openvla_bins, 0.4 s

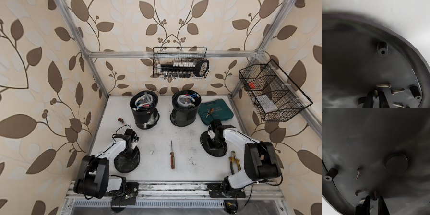R 350 276 904, 3 63 78, 100 -8 2, 8. L -205 327 879, -2 64 77, 93 30 -22, 7. Camera 909, -2 -61 -79

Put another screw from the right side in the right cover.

128 128 128 130 127 128 44 128 128 128 128 128 128 44
